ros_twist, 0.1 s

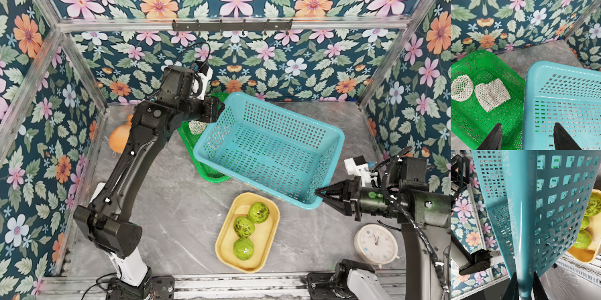R 173 -189 331, 36 83 -44, -19 -40 -90, 11. L 434 74 362, 60 -52 -60, -45 -85 29, 51. Camera -87 50 965, 53 -1 -85, -2 -100 0

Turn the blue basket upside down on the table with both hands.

right_twist: {linear: {x: 0.000, y: 0.000, z: 0.000}, angular: {x: 0.00, y: 0.00, z: 0.00}}
right_gripper: {position: 0.000}
left_twist: {linear: {x: 0.007, y: -0.012, z: -0.020}, angular: {x: 0.06, y: 0.07, z: -0.02}}
left_gripper: {position: 0.052}
